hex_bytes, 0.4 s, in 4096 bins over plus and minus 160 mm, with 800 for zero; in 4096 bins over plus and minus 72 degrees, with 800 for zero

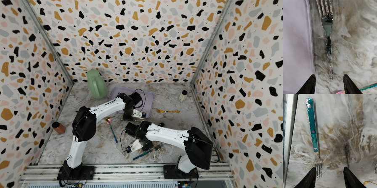R 40 806 264, 10 99 9, -44 -4 90, 46. L -66 811 456, 3 99 13, -15 14 -98, 48. Camera 886, 1 77 64, 100 -2 0

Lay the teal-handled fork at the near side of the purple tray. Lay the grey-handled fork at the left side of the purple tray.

98A6D77BA80C7E07C17AF86A82A8037FC80380F7D1
